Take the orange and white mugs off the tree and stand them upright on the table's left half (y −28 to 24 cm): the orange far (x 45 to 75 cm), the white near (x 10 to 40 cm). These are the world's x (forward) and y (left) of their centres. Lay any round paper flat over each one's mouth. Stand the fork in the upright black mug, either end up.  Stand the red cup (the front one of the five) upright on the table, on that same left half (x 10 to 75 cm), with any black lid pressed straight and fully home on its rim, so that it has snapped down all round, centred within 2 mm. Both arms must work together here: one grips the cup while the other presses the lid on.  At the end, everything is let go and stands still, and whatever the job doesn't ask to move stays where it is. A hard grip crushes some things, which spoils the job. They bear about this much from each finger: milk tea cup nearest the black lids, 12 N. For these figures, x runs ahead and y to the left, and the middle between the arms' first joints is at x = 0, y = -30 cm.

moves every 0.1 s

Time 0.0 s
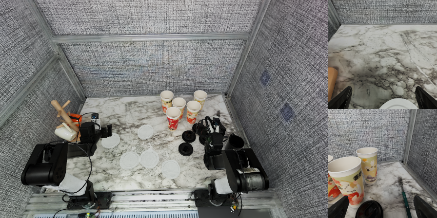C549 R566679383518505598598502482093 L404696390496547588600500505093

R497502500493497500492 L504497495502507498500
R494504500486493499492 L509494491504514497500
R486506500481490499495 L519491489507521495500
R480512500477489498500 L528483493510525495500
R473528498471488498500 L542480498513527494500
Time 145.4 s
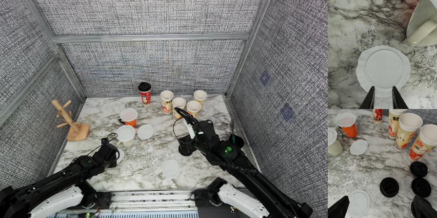C549 R527663349468565569590499543093 L424707342492582557599500514025

L495504506507489501500
L495501506506491501500
L494498507505493502500
L494497507504494502500
L494498505503495503500
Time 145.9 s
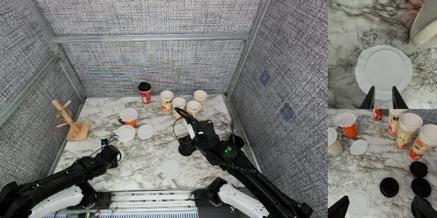C549 R527663349468565569590499543093 L424708342489581558598499519025

L495498505503496503500
L496498504503496502500
L497498503502498501500
L499499502
hold
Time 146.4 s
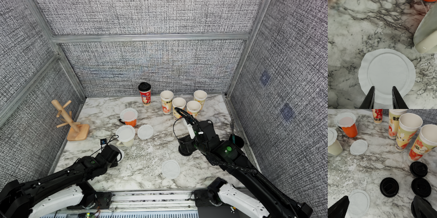C549 R527663349468565569590499543093 L423708344485579560597501523025

hold
hold
hold
L500509498
L500518496
L500524496
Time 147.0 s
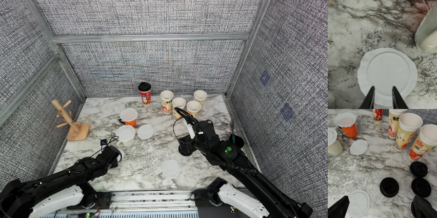C549 R527663349468565569590499543093 L422711343485579560597501523025

L501523498
L503516502
L504510504503499498500
L503507503502499498500
L502508500
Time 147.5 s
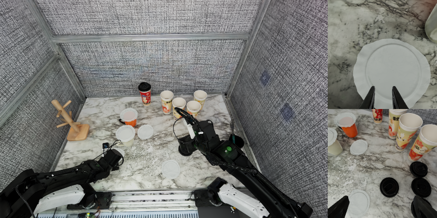C549 R527663349468565569590499543093 L422717343484579559597503523025

L500510495498501499500
L498512490495501500500
L498512489494502500500
L498512489494502500500
L505512487494504500500
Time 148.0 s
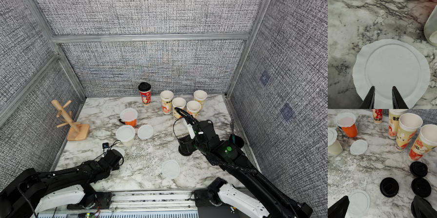C549 R527663349468565569590499543093 L422717343484578561597502523025

L512511485494505500500
L519511484494507500500
L522509485494507500500
L525508486493507499500
L528508485493508498500
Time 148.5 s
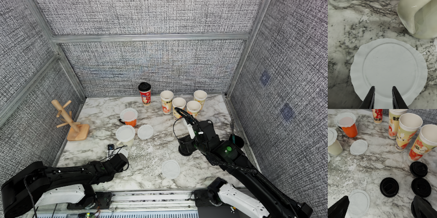C549 R527663349468565569590499543093 L429717342486576564599504516025

L528508484492508498500
L527510482491508498500
L520510484491506498500
L517510484491505498500
L515510485491505499500
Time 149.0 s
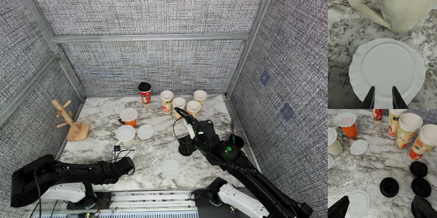C549 R527663349468565569590499543093 L437717340491576565599504510025

L516509485491506499500
L514510485491505499500
L512510486491505499500
L512509486491505500500
L512509486491505500500
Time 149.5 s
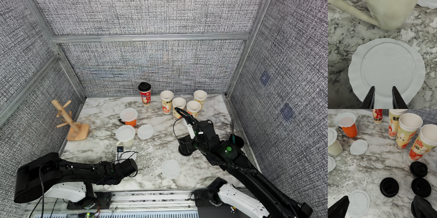C549 R527663349468565569590499543093 L442717339493576565600504506025

L513510486491506500500
L509510487491504500500
L506510488491504500500
L505509488491503499500
L505509488491503499500
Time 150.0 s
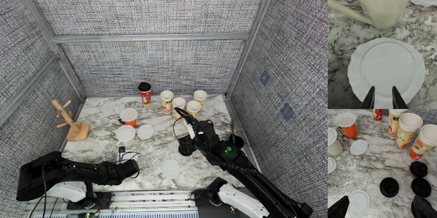C549 R527663349468565569590499543093 L443718339494576565600504505025

L505509488491503499500
L505509488491504499500
L504509489492503500500
L503509489492503500500
L503509490493503500500
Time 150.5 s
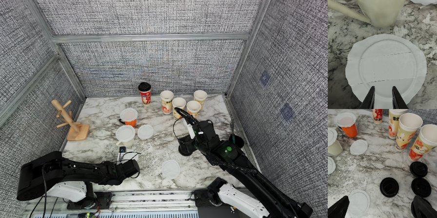C549 R527663349468565569590499543093 L444718338494577564600504504025

L502509490493503500500
L502509491493503499500
L501509491493503500500
L501509491493503500500
L502509491493502499500
L502509491493502499500
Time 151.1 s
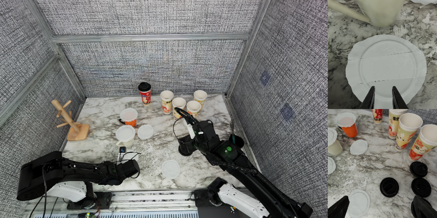C549 R527663349468565569590499543093 L444718338494577564600504504025

L502509491493502499500
L501509491493503500500
L502508491493503500500
L501509491493503500500
L501509489493502499500
L501509487493502499500
L500509485493502500500
L500508484493503500500
L498508486493503500500
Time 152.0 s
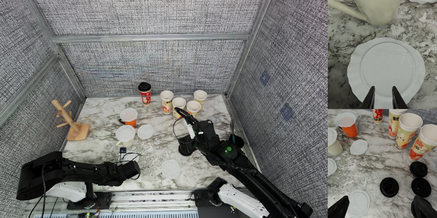C549 R527663349468565569590499543093 L445718337496577564600502503025

L496509488493502501500
L495507492495501500500
L494504496497501500500
L493497498
L493491500499500500500
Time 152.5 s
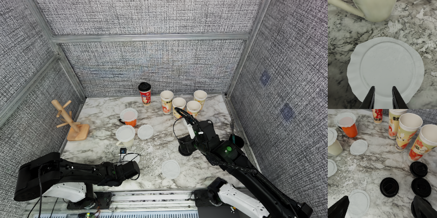C549 R527663349468565569590499543093 L446717335499579561600500502025

L492479500
L492468503
L495452507504501501500
L495444510505503501500
L490439512505504503500
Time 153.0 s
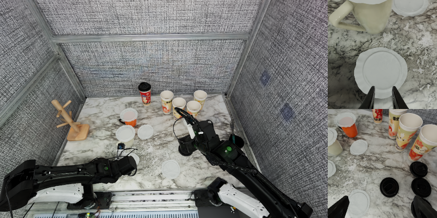C549 R527663349468565569590499543093 L447703336504579561600496498025

L487437513505505505500
L487436515505506506500
L487436516505507506500
L487439516505507506500
L488442516506508505500
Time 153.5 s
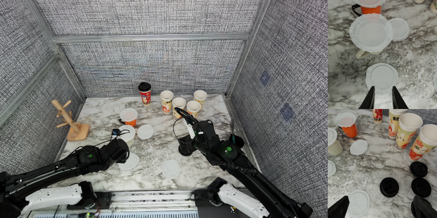C549 R527663349468565569590499543093 L446679342508576564600497491025

L489449514507510505500
L490454513507511504500
L493468509506508503500
L495479507505505502500
L497488504505503502500
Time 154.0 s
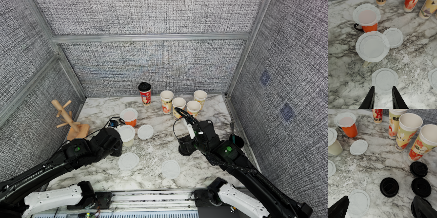C549 R527663349468565569590499543093 L444668344513575565598500481025

L496490505505500501500
L496489506505499499500
L496489506505498499500
L496489506505498499500
L497490505504498498500
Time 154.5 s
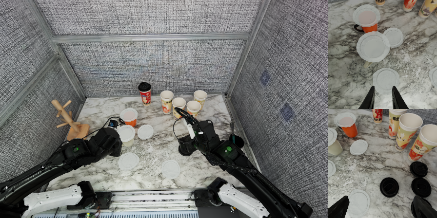C549 R527663349468565569590499543093 L443667344513575565598501479025

L498492505504498499500
L499494505503498499500
L500496503
L501498502
hold
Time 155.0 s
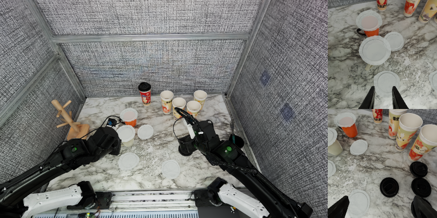C549 R527663349468565569590499543093 L443665345513572568598501481025

hold
hold
hold
hold
hold
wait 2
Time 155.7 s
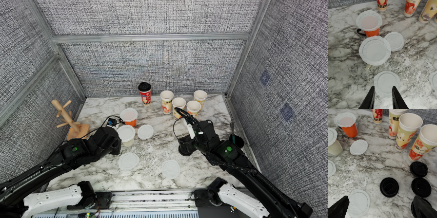C549 R527663349468565569590499543093 L443665346512572568598501481025

hold
hold
hold
hold
hold
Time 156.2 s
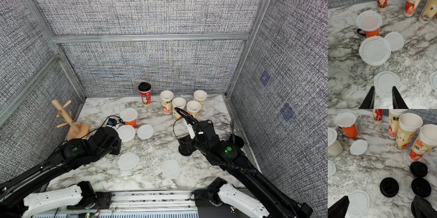C549 R527663349468565569590499543093 L443665346512572568598501481025

hold
hold
hold
hold
hold
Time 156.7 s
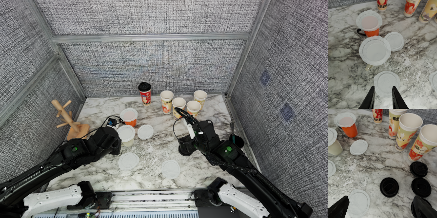C549 R527663349468565569590499543093 L443665346512572568598501481025

done
